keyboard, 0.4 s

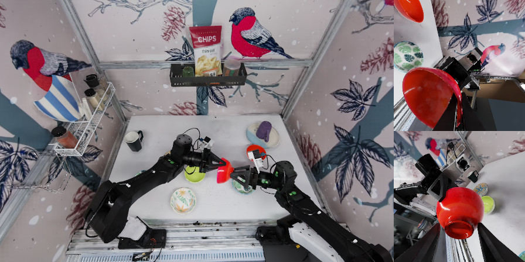R 153 655 320, -95 11 28, 27 71 65, 62. L 100 614 341, 98 15 -11, 15 -99 -4, 5. Camera 881, -1 76 65, 100 1 0

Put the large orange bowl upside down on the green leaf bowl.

R> r1 x5 L> f2 x5
